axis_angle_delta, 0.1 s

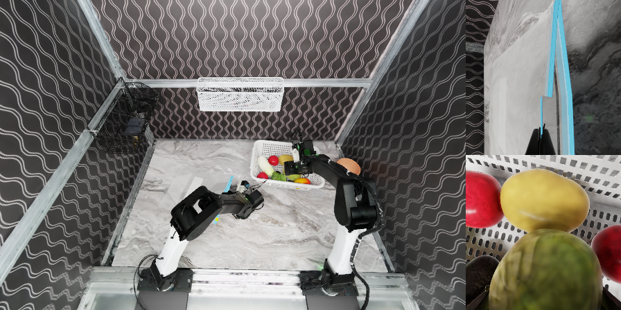R 483 -248 75, 48 6 -88, 12 -99 -1, 85. L 354 102 33, 69 51 -51, -16 -59 -80, 1. Camera -97 38 884, 64 2 -77, 2 -100 -1

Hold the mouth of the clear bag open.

right position: -0.1 0.2 1.6; rotation: -0.52 -0.61 -0.59 0.2; gripper: 7.8
left position: 0.1 0.1 1.0; rotation: -0.63 0.34 -0.69 2.0; gripper: 0.0
